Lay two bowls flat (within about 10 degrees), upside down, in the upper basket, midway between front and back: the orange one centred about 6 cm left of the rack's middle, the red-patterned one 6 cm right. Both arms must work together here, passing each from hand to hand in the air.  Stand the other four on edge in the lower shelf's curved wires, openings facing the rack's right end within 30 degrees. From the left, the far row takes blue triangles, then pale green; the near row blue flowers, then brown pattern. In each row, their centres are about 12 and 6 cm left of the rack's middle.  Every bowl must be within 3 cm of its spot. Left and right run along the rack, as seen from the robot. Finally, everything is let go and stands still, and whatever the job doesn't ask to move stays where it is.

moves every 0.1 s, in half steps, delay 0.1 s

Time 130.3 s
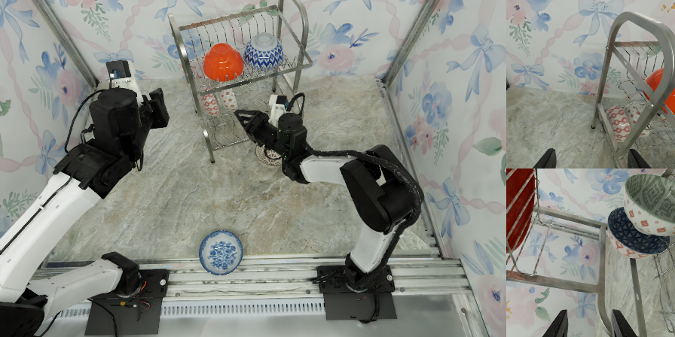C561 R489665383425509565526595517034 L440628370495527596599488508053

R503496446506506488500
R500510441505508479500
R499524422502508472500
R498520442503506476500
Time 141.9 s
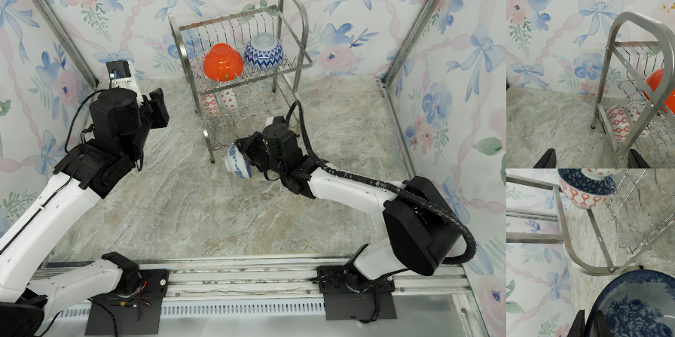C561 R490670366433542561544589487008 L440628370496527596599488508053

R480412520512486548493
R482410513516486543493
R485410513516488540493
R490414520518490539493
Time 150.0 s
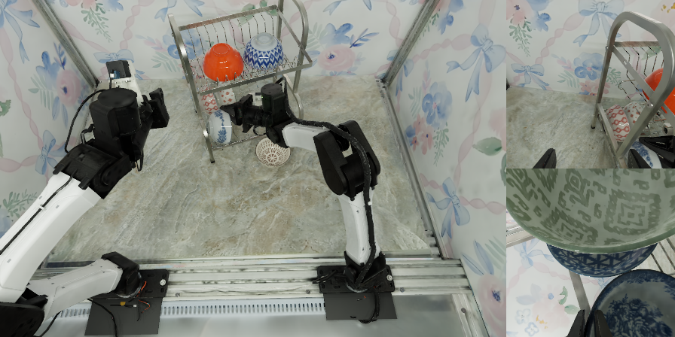C561 R475678402411523539511594468008 L440628370496527596599488508053

R503494483530506476494
R507498485523506481494
R510504490514506485494
R513508493507504490494
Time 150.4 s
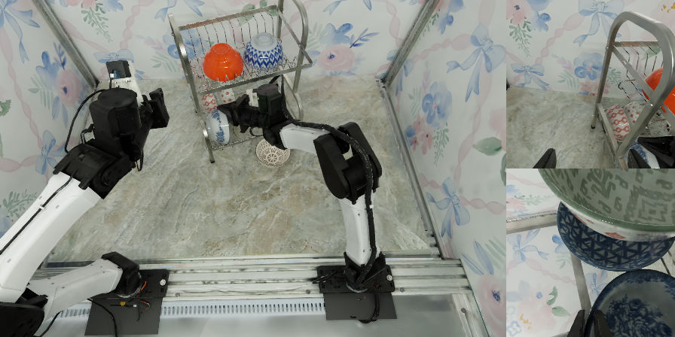C561 R473676400413524543517596480008 L440628370496527596599488508053

R513510493505504489494
R513510493505504489494
R513510493505504489494
R514510495501504492494
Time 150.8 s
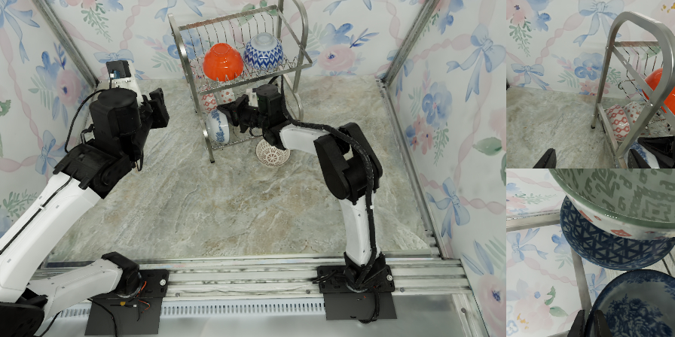C561 R473676400414525544518597482008 L440628370496527596599488508053

R510512497498502494494
R505512497
R503512498
hold
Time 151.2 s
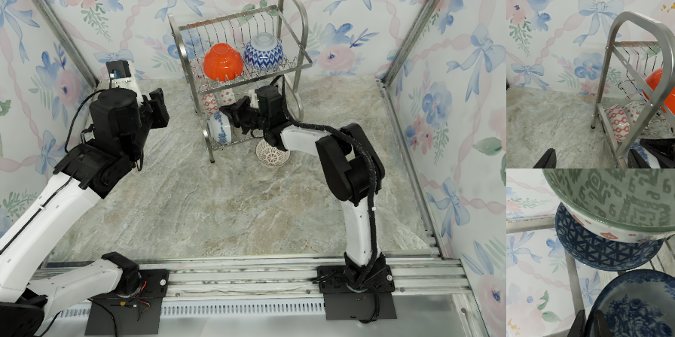C561 R475678400416528547522596483008 L440628370496527596599488508053

R499498496
R498498494
R497498495
R495498493
R495498493
R497498495
R497498495
R497500495
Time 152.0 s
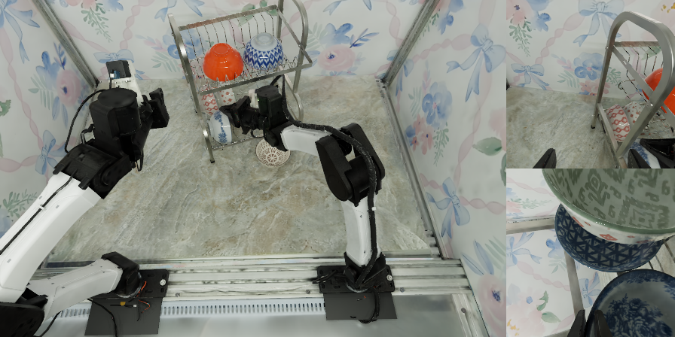C561 R475678400416528546522596483008 L440628370496527596599488508053

R498498497
hold
hold
R498500497500500500528
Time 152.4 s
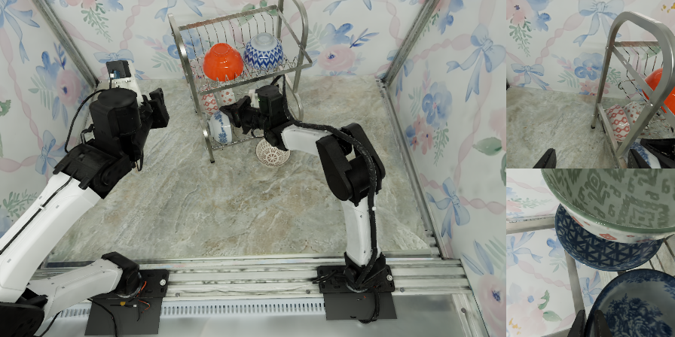C561 R475677400416528546522596482008 L440628370496527596599488508053

R498500497500500500528
R500500500503502500520
R502500506504504499500
R504498509506506498500
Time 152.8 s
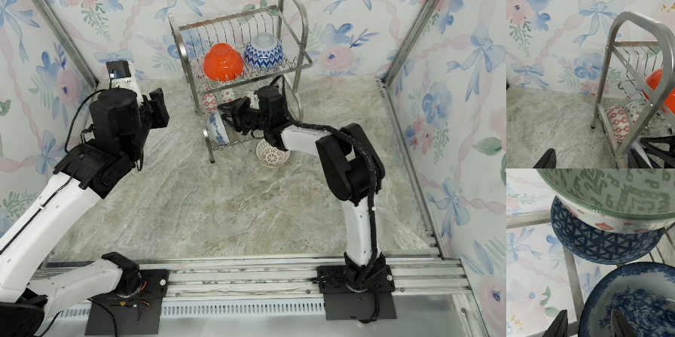C561 R474678399414528543521596480034 L440628370496527596599488508053

R503494510506506498500
R501494509506504498500
R503494508504504499500
R502494506506502501500
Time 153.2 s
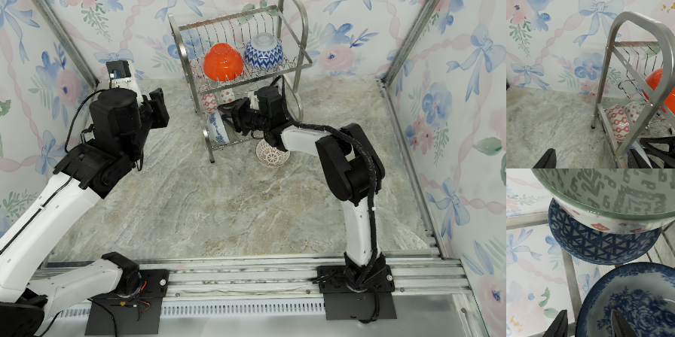C561 R475678399415528544521596480034 L440628370496527596599488508053

R501494504
R501494504
hold
hold
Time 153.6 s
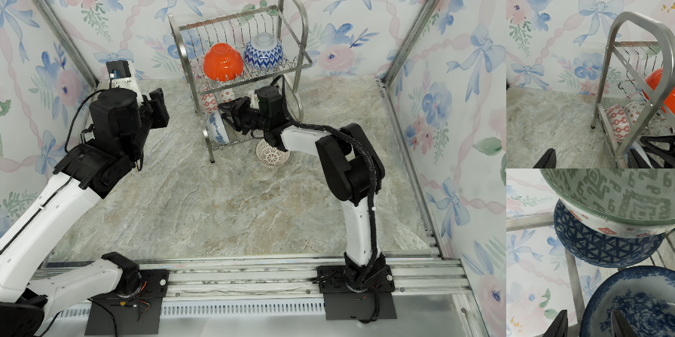C561 R475677399415527545521596482034 L440628370496527596599488508053

hold
hold
R517486496502506499500
R533468491503510498500
R544458476505512497500
